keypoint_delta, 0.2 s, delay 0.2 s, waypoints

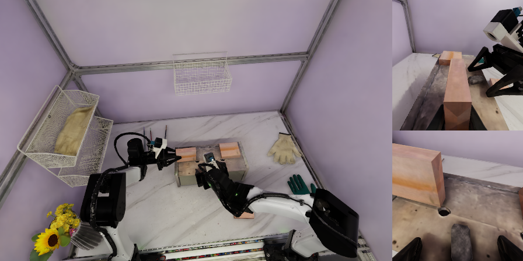R 34 727 377, -33 46 82, 92 -2 39, 87. L -90 697 422, 99 3 11, 11 -5 -99, 20. Camera 882, -1 78 63, 100 2 0

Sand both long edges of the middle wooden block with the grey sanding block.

R500501502499493509511495504 L500496499498502516503498475
